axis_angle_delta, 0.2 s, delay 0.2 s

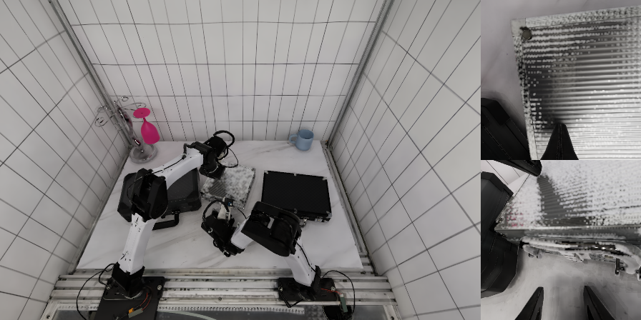R 292 31 22, 85 24 -47, 1 -90 -43, 40. L 450 49 80, 28 -6 -96, -38 -93 -5, 0. Camera -149 -82 881, 66 2 -76, 1 -100 -1

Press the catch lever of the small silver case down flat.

right position: -1.9 -1.3 1.0; rotation: 0.82 0.20 -0.54 8.8; gripper: 4.0
left position: -1.2 0.0 -2.8; rotation: -0.07 0.99 -0.10 4.6
